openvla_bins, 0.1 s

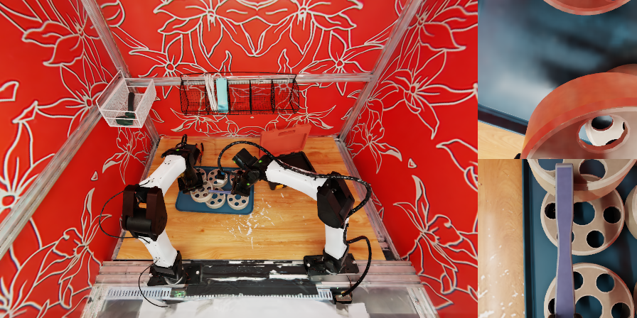R -23 142 840, -50 53 68, 11 -74 66, 12. L -202 147 877, 2 63 77, 94 -27 20, 41. Camera 865, -2 -64 -77

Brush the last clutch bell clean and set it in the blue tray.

132 132 128 126 131 126 0 128 128 128 128 128 128 57
